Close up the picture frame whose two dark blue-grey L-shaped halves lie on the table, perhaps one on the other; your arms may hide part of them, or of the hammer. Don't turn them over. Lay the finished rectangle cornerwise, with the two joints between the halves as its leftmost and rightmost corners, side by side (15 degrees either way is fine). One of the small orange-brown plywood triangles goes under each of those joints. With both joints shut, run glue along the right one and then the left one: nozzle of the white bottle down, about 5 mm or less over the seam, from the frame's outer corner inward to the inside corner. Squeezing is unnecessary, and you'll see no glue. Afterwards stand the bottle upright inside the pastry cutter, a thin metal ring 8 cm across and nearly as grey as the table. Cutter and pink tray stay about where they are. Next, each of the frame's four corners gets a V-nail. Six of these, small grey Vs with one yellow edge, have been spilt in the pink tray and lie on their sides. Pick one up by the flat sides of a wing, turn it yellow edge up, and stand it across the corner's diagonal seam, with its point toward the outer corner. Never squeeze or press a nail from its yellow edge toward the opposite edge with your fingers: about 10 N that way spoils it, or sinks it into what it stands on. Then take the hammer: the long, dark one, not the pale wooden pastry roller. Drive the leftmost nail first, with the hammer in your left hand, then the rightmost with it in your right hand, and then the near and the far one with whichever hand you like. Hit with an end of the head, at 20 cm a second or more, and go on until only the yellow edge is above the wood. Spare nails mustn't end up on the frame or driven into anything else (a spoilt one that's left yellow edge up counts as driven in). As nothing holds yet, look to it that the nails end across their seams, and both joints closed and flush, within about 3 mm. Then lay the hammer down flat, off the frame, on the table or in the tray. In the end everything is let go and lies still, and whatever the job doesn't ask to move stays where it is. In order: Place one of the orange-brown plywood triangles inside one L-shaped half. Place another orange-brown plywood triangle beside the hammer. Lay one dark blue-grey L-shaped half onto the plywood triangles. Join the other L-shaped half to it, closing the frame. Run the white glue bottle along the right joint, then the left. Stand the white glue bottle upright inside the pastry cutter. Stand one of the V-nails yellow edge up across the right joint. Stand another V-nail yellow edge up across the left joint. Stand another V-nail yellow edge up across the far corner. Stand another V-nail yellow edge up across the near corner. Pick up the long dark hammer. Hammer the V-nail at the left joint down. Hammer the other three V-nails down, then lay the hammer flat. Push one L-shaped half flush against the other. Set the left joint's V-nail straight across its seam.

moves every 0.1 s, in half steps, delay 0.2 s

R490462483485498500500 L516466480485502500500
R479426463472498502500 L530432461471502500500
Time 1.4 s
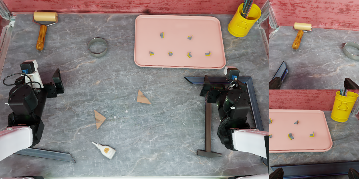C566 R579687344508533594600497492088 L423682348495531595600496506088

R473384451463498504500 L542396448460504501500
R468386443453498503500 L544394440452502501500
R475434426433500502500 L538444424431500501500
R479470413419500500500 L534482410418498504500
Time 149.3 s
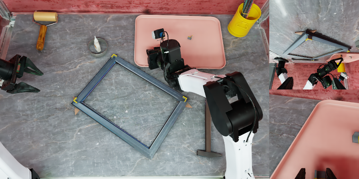C566 R519702382464553577593511536025 L425674331567575498501502600054

R499508498
hold
hold
hold
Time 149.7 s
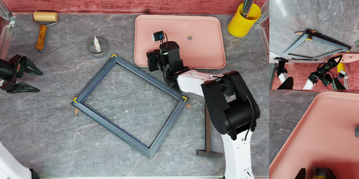C566 R519705381465555575593511535025 L425674331567575498501502600054

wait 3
R498498499500500500491
R498500499500500500491
R498498499500500500485
R500498500500500500487
R500498500500500500490
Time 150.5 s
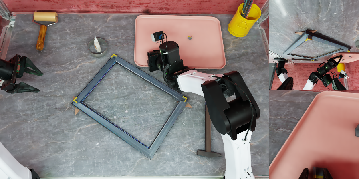C566 R519705381465556575593511535014 L425674331567575498501502600054

hold
hold
hold
hold
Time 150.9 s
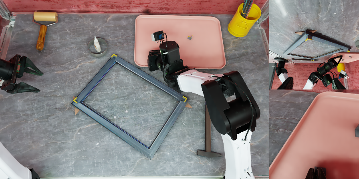C566 R519705381465556575593511535002 L425674331567575498501502600054

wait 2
R501462498
R501424498
R498410470492496491498
R495396445489490487498
R492414404478482475498
R488448366466476465498
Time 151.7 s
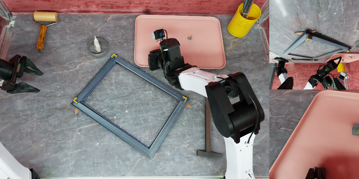C566 R520700379466560572593511535002 L425674331567575498501502600054

R491488335454472456498
R500512319446470449498
R512522314443470446498
R518518314443470444498
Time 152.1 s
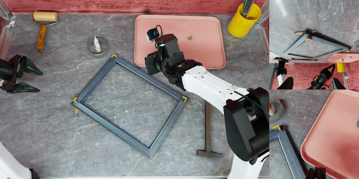C566 R516689362467573560590505544002 L425674331567575498501502600054

R517502318446470447498
R516488320450470448498
R518484320450470450498
R523484319450472450498
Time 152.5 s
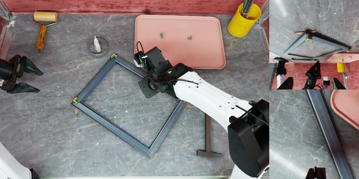C566 R514692336481593532582498557002 L425674331567575498501502600054

R527484318448472448498
R527484318446474447498
R529488319445476445498
R533498320442476442498
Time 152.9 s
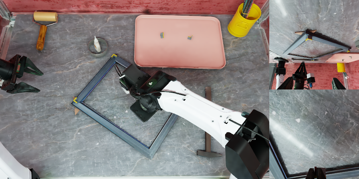C566 R511690310498600508570496572002 L425674331567575498501502600054

R538514346450482450498
R538522376458488459498
R537528423471498471498
R534536454479502479498
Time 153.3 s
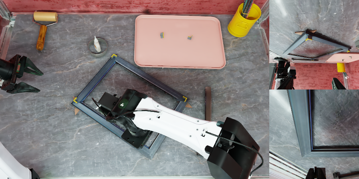C566 R510690287520597489557498582002 L425674331567575498501502600054

R533534472486504484498
R525530478489502488498
R517518484492502491498
R517510484491502493498
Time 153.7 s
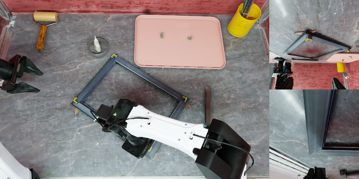C566 R512695281527595483556499583002 L425674331567575498501502600054

R517506484490502491498
R520504483490502491498
R520504481490500491498
R520502483490500491498
